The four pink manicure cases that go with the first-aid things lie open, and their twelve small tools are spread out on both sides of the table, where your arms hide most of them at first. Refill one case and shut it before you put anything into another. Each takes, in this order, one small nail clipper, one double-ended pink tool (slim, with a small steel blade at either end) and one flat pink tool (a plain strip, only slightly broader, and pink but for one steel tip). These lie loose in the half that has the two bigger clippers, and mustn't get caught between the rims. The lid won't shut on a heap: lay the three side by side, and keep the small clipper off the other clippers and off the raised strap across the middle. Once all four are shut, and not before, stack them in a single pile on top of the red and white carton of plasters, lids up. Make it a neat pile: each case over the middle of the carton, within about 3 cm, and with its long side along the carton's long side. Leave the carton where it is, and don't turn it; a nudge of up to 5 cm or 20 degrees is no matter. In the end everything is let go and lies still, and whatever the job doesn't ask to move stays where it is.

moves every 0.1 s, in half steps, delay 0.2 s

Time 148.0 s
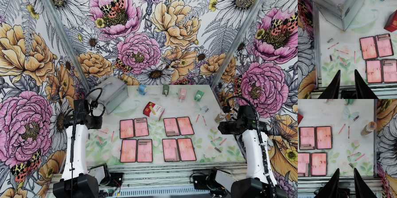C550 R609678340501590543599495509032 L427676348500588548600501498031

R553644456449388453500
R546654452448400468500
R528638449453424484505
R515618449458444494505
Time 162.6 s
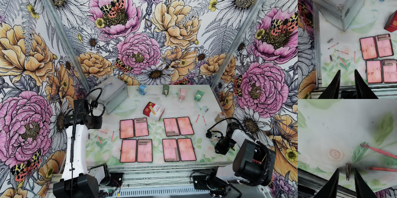C550 R617724324500600500572500569032 L427676348500588548600501498031

R501498504500502500492
R501498504500502500492
R501498504500502500492
R501498504500500500492
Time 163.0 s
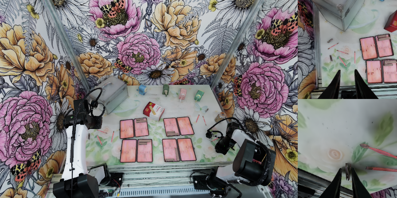C550 R617724324500600499572500569021 L427676348500588548600501498031

R501498502500500500493
R500498500502500499495
R500500500503500501495
R500500500501500502495
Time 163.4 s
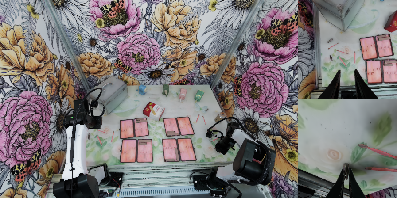C550 R618724324500600499573500569009 L427676348500588548600501498031

R498500501500500500495
R498500501500498500506
hold
hold
